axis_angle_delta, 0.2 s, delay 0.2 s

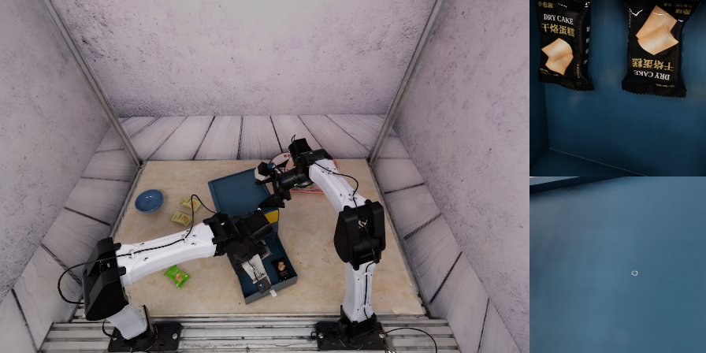R 375 -42 235, -8 85 -52, 99 12 3, 86. L 186 -22 144, 14 -25 -96, -43 85 -28, 63. Camera -126 -58 892, 66 0 -75, 0 -100 -1

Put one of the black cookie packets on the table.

right position: 0.0 -0.7 -2.9; rotation: -0.72 0.66 -0.20 5.7
left position: -1.8 -1.8 -6.8; rotation: 0.84 0.54 0.04 9.4; gripper: 6.3
